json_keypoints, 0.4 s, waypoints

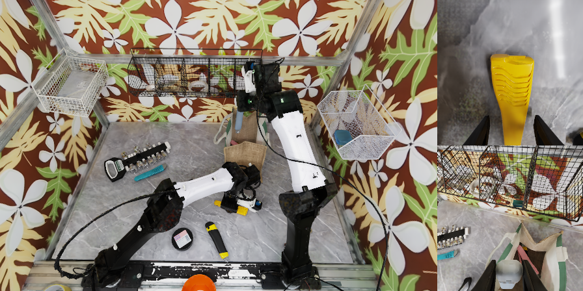R 486 -136 391, 76 30 -58, 30 -95 -10, 27. L 255 -108 22, -1 1 -100, -95 32 1, 46. Camera -120 -56 886, 63 0 -78, 1 -100 0
{"right": {"points": [395.1, -172.1, 460.3, 479.3, -113.8, 393.6, 493.2, -158.1, 388.8]}, "left": {"points": [255.8, -109.3, 141.5, 223.7, -97.1, 21.9, 286.2, -117.9, 21.2]}}

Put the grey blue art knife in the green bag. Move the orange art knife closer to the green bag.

{"right": {"points": [426.1, -170.7, 408.1, 505.6, -127.8, 326.4, 513.3, -167.7, 323.2]}, "left": {"points": [257.6, -94.3, 183.8, 226.9, -82.9, 63.7, 290.1, -101.5, 63.9]}}
